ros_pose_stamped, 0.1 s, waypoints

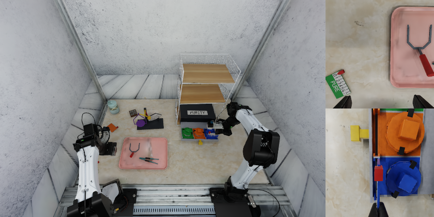R 333 -299 110, 4 30 -95, 100 -5 2, 2. L 198 363 157, 32 -1 -95, 0 -100 1, 72. Camera -135 56 890, 66 0 -75, -1 -100 0
right_pose: {position: {x: 0.3327, y: -0.2992, z: 0.1100}, orientation: {x: -0.713, y: -0.683, z: -0.119, w: 0.099}}
right_gripper: {position: 0.0022}
left_pose: {position: {x: 0.1976, y: 0.3633, z: 0.1568}, orientation: {x: 0.987, y: 0.002, z: 0.161, w: 0.004}}
left_gripper: {position: 0.0722}

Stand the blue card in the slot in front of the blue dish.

right_pose: {position: {x: 0.3298, y: -0.2993, z: 0.1070}, orientation: {x: -0.714, y: -0.682, z: -0.118, w: 0.100}}
right_gripper: {position: 0.0000}
left_pose: {position: {x: 0.1985, y: 0.3637, z: 0.1570}, orientation: {x: 0.987, y: 0.001, z: 0.161, w: 0.004}}
left_gripper: {position: 0.0721}
